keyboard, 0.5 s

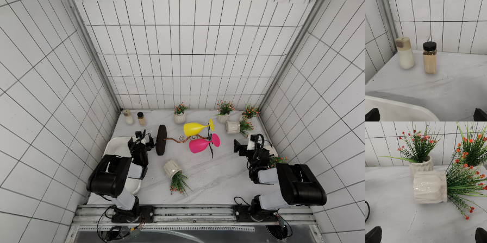R 370 754 486, -8 21 97, 100 6 7, 93. L -249 748 505, -26 17 95, 96 7 26, 93. Camera 878, 0 76 65, 100 -1 0

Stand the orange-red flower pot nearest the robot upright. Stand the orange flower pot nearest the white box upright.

R> a1 w12 k5 e5 j6 L> d37 r27 s31 k6 q4 l2
